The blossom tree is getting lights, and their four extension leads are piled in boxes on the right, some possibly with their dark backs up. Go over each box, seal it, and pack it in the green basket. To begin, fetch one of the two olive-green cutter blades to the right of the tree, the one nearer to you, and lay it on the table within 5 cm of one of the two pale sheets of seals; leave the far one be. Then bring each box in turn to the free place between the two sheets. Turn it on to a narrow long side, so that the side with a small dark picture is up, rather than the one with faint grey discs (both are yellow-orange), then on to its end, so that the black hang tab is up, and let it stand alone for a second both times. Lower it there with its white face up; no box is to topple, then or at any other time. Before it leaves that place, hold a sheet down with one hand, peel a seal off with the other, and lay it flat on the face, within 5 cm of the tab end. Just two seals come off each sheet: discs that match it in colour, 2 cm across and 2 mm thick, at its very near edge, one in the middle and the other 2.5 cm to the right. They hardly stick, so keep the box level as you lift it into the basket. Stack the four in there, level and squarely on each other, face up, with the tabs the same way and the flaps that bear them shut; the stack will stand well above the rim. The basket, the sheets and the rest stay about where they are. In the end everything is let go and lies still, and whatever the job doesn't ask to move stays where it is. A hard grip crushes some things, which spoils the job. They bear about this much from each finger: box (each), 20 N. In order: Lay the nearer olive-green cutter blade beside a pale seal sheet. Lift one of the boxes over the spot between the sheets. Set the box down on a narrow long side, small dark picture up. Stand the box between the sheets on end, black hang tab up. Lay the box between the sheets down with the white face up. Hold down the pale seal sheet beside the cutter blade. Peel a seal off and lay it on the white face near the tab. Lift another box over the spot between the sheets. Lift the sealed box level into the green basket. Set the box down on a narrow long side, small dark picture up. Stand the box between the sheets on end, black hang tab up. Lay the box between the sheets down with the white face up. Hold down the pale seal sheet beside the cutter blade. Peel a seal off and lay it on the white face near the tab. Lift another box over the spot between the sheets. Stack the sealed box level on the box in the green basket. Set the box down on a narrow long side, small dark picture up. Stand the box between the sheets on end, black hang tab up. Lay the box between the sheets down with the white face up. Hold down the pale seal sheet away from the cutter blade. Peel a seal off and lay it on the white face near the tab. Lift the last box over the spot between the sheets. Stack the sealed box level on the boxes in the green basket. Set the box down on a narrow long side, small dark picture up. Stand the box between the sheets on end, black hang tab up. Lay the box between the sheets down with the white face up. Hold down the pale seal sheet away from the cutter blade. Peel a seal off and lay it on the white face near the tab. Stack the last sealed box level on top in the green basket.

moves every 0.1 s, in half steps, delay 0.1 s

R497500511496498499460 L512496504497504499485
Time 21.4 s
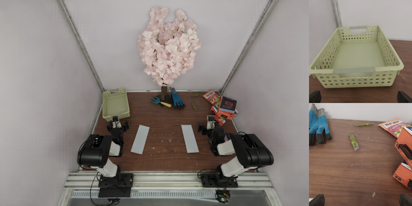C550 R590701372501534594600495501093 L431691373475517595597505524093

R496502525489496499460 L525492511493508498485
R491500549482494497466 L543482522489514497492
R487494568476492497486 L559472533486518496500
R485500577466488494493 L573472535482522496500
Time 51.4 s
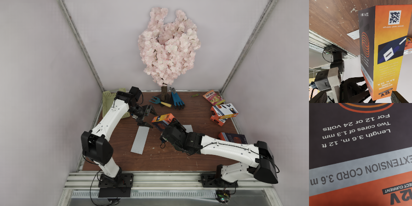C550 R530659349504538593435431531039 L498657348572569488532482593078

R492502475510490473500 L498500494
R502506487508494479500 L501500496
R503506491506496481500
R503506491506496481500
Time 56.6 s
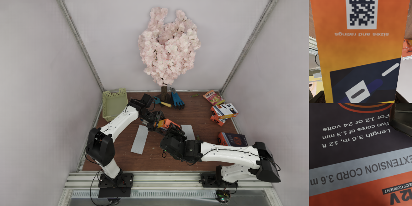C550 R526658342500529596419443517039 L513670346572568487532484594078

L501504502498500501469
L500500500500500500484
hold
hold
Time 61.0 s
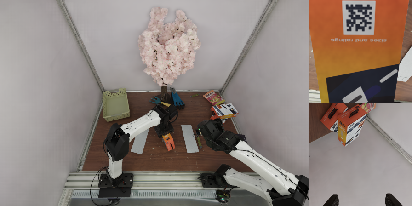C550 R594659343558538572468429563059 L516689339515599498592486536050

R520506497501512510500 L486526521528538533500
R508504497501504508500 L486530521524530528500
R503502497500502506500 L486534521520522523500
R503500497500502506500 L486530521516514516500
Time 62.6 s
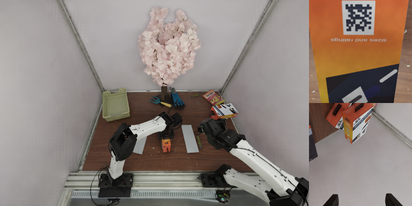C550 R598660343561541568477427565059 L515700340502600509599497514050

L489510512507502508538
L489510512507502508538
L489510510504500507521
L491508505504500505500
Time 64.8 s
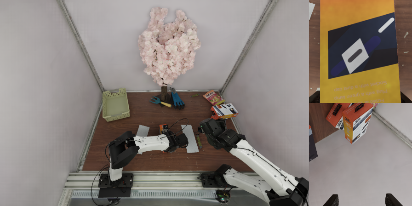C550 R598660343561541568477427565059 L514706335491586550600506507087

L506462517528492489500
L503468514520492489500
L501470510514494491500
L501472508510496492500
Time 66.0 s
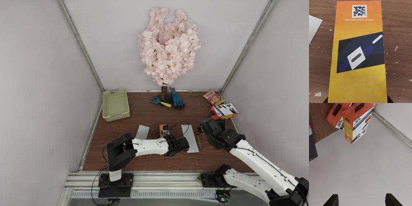C550 R598660343561541568477427565059 L515701337493578562599500511050

hold
hold
hold
hold
hold
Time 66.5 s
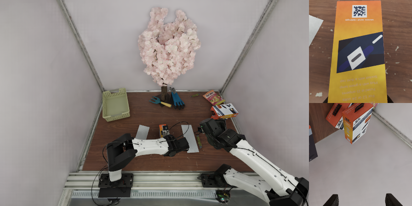C550 R598660343561541568477427565059 L515701337492578562599501511050

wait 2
R500504500502502506475 L503492503499500496500
R497508499504504511475 L503482503
R494514500507508521487 L504462505494496489500
R490520501510510530500 L504444507489492485500
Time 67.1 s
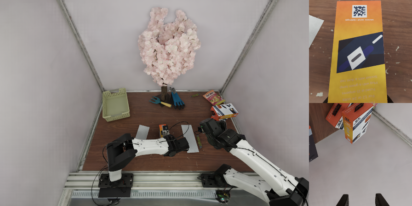C550 R598660343561541568479426564035 L515701337492578562599501511050

R485526501510514537500 L501430510478484478500
R485528499512516542500 L495428510466480473500
R484530497511516545500 L492442507459476471500
R485530494511518545500 L490458501453476471500
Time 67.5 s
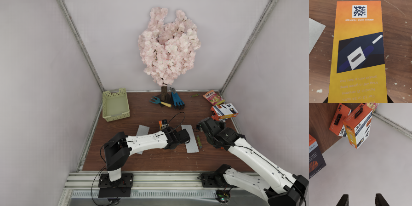C550 R596663344559546566494421560035 L516690341495582557598492520050

R485530492509520546500 L490472495450478470500
R483532493509520546500 L494478494449478466500
R484532490507522546500 L497482492448478465500
R484532490507524546500 L502482493449478462500
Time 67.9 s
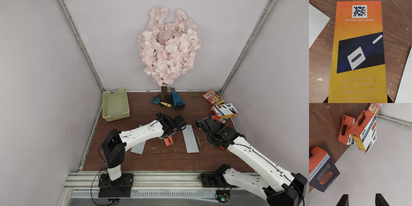C550 R594667344555554564516418555035 L514684345500591540592484536050

R484532490506524544500 L506482494451478461500
R482532489506526544500 L509486495449478462500
R483532487506526544500 L511490496449478462500
R483532487506528544500 L512496498449478460500
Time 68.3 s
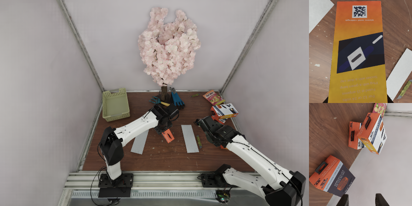C550 R592670343551561560537421549035 L512679347511597524582478552050

R483530487506530542500 L511504496449480460500
R483532487504530543500 L513502496449480460500
R482530485503530541500 L518500496450480458500
R482530485503532541500 L519498500450478458500
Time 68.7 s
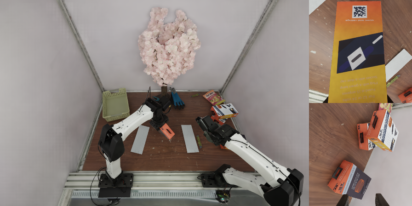C550 R590674343548568556557428539035 L510679350524597507571478567050

R482530483501532542500 L519500500449478456500
R482530483501534540500 L520502502451478455500
R484530482501534540500 L519504500451478453500
R482528483501536540500 L521504499451476453500
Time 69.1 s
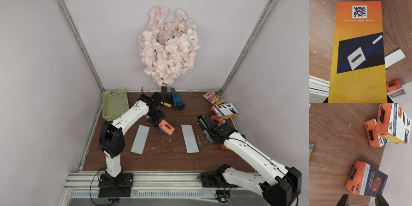C550 R588677341543574551574438528035 L508679354539592494557481580050

R484526482499534536500 L518512498451476453500
R484526482499532534500 L519518500448476452500
R486522484499526528500 L519522500451478453500
R489518485499520522500 L520520502453478453500
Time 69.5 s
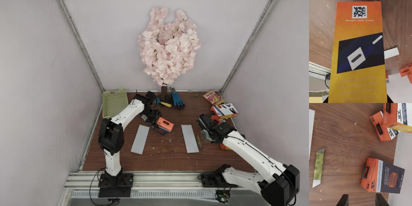C550 R586680340539580546585450514035 L507682356554583485542489590050

R491514486497514516500 L521524499461482458500
R496512487495508510500 L522522497468488462500
R496510489494506506500 L524516496477492468500
R498510488495504504500 L522512497482496472500
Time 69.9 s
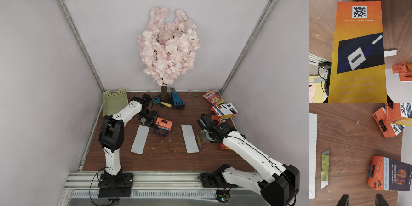C550 R585681340536581545589455509035 L507687357565573479532498595050

R498508488495502504500 L520510496486498477500
R499506490 L517512494487498479500
R497504492 L515514493487498481500
R501502496 L512510492488498483500
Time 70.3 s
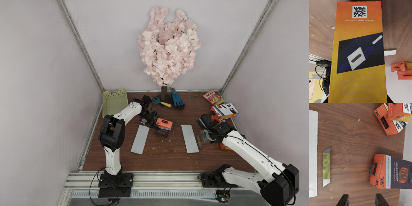C550 R585682339536583543590457508035 L508689357568571479531498595050

L513508494488500483500
L513508494488500483500
L512508492486500484500
L511506490486500484500
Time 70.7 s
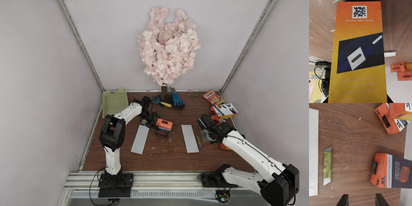C550 R585682339535583543590457508035 L508691358568570480530498595050

L511504488487500485500
L509504489487500485500
L509504489487500485500
L509504489487500485500
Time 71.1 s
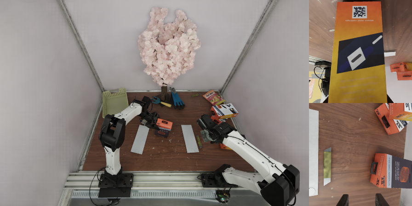C550 R585682339535583543590458508035 L508691358569569480530498595050

L509502489487500487500
L508500491491500491500
L506496494494500494500
L504496494
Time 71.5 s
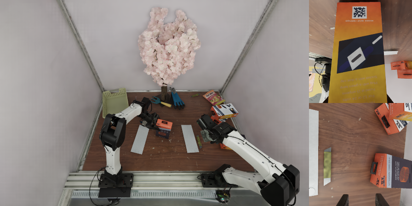C550 R585682339535583543590458508035 L509692357572566477530501595050

L503494497
L502496499
L502496499
L502496499
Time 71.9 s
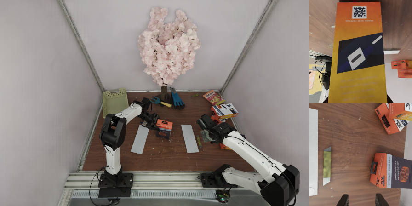C550 R585682339535583543590457508035 L509692356573564476530502595050

hold
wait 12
R497502499499506504500 L501498502502500499538
R494504496500510506500 L499498503502500499538
R491506492501520515500 L499498503502500499521
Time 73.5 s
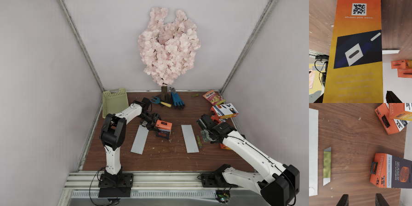C550 R585682339535583543590458508035 L509692356573564476530502595077

R488510489499528522500
R485514486496534527500 L491500503
R482514485495536529500 L481500506
R480512485496540531500 L462502513
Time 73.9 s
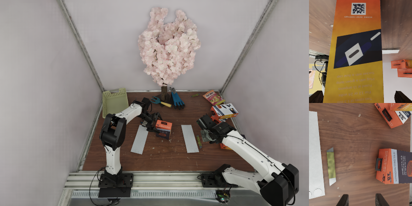C550 R584684338534586539594465497035 L509692357573564476530502595087

R479508486497540530500 L446504516
R477506487497542530500 L438504516
R477506487497544530500 L437504514501506502500
R477506487495544529500 L445502506506514504500
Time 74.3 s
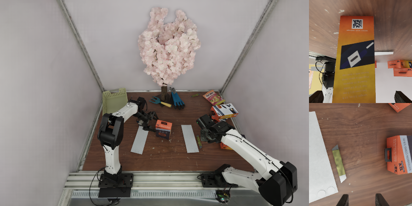C550 R582686336529590533595477480035 L501692360574564478528500596087

R478506484495544529500 L449504498511520509500
R478506484494544527500 L453504484518528515500
R478506484494546527500 L450502477524532522500
R478506484492546526500 L449494475532536525500
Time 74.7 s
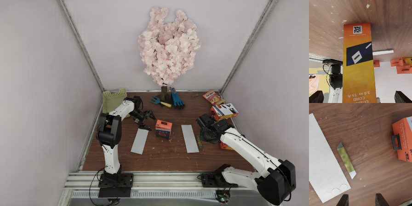C550 R580688334524593527592488462035 L495690360571566477535494593087

R477506482492546526500 L448482475538538525500
R477506482491546524500 L448474475540540527500
R477504482491546524500 L447476473541542529500
R477506482489548523500 L447482473539542529500
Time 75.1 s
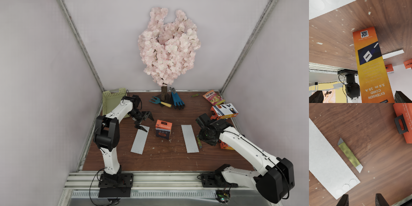C550 R578689333518596521583496444035 L490687356562576479551482584087

R477504482488548521500 L445484474539542529500
R477504482488548521500 L446486471539542529500
R479504480487548519500 L446490470538542532500
R480504479487548519500 L446492470538542532500
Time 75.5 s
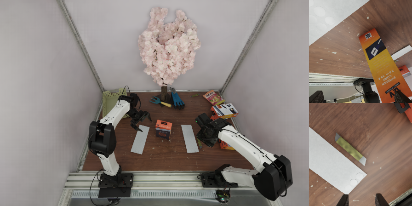C550 R576691331513598514569501428035 L484682353551585485567471569087

R479506480485548518500 L446492471538542532500
R480506479485548518500 L446490476538542532500
R478506478482548516500 L448488477538542532500
R480504477484546516500 L463488485538540532500
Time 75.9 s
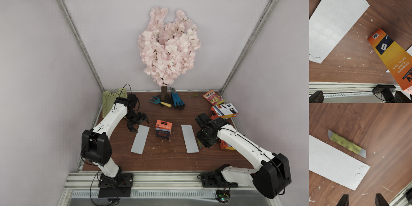C550 R573693329507599508552503414035 L479679349540591494581467549087

R482506477484542514500 L480488490538540532500
R485504480485534511500 L510486499537538530473
R489504480485528507500 L530486509537536530473
R492502484487520504500 L548482518539534529485
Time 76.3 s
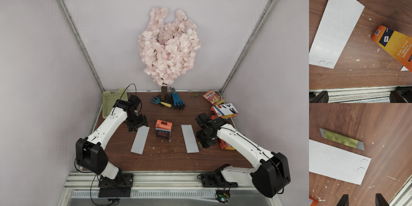C550 R571693328502600504536503407035 L479675345531595502592470526068

R495502485488512502500 L556474530543532528500
R497500486490508501500 L564466540546530525500
R497500486490506501500 L565468544546528525500
R500500487490504501500 L565476544545526527500
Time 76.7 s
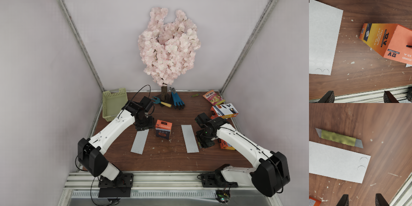C550 R571694327500600502531502405035 L491671343524596513597475502061

R501498489492504501500 L563478544544524525500
R500496494 L542482543537516522500
R497496497 L533480544535514518500
R498496501 L530482541533512516500
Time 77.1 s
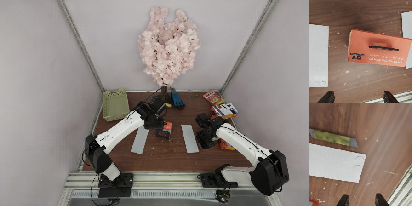C550 R571694326500600498528499404035 L502669344520595524597484484061

L532480540531512517500
L535482537528512514500
L520488535523508511500
L513490534523506511500
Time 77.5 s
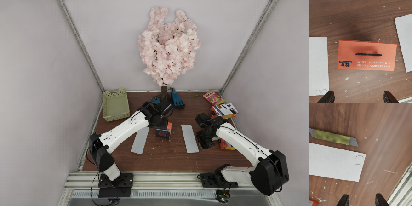C550 R571694326500600498528498404035 L507667346518594531597490476061

L515490531520504510500
L521488531522506510500
L523488530522506510500
L519488532522506510500
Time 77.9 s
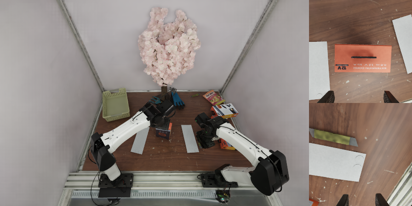C550 R571694326500600498528498404035 L509666346517593534596493472061

L515490531520502508500
L513490532517502507500
L513492532517500507500
L510492530515500508500
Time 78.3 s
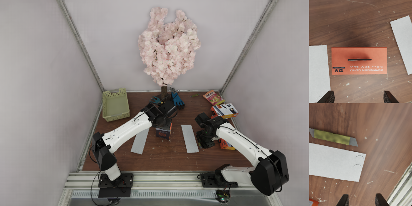C550 R571694326500600498528498404035 L511665347516592536595495470061

L508494529515500506500
L505494528515500506500
L504494526513500506500
L504494526513498506500
